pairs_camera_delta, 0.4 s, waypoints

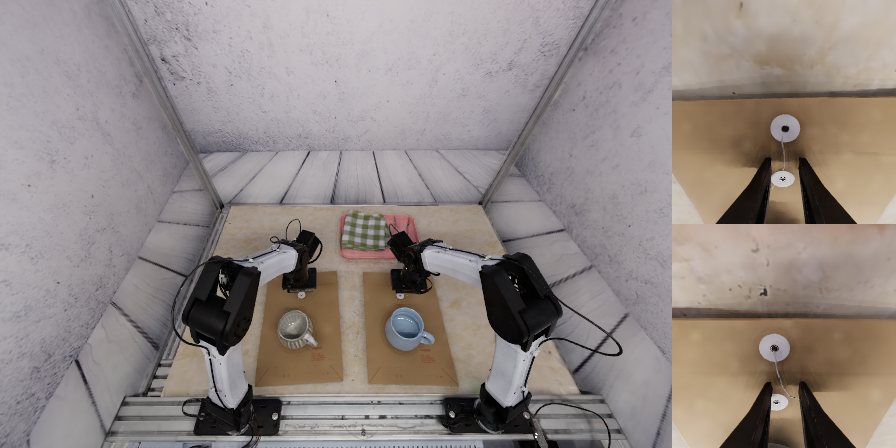R 221 217 848, 2 58 81, 100 0 -2, 25. L -111 214 855, -1 57 82, 100 -3 3, 25. Camera 802, -1 -66 -75

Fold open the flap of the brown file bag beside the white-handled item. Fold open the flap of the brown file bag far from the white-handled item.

R: position x=-3 y=-1 z=+9 rotation rx=+1.6 ry=-0.4 rz=+0.3 grip=-25 | L: position x=+0 y=+2 z=+5 rotation rx=+0.7 ry=+0.2 rz=-0.3 grip=-25
